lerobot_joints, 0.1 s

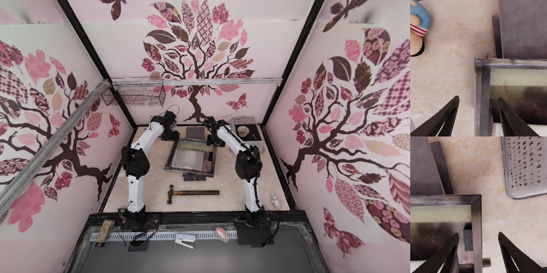R joints 26 120 113 -71 9 34, 415 -130 152, 24 -5 -97, -16 -99 1, 69. L joints -17 126 122 -72 -2 -8, 463 165 156, 26 -4 -97, -16 -99 0, 68. Camera -139 -58 899, 65 0 -76, -2 -100 -1
{"right_j1.pos": 26.1, "right_j2.pos": 120.2, "right_j3.pos": 113.1, "right_j4.pos": -71.4, "right_j5.pos": 8.9, "right_j6.pos": 34.3, "right_grip.pos": 73, "left_j1.pos": -17.4, "left_j2.pos": 125.7, "left_j3.pos": 122.1, "left_j4.pos": -71.8, "left_j5.pos": -1.5, "left_j6.pos": -7.9, "left_grip.pos": 72}

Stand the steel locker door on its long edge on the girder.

{"right_j1.pos": 25.4, "right_j2.pos": 122.7, "right_j3.pos": 112.3, "right_j4.pos": -69.3, "right_j5.pos": 7.9, "right_j6.pos": 32.9, "right_grip.pos": 73, "left_j1.pos": -17.1, "left_j2.pos": 128.8, "left_j3.pos": 122.6, "left_j4.pos": -70.7, "left_j5.pos": -1.1, "left_j6.pos": -8.0, "left_grip.pos": 73}
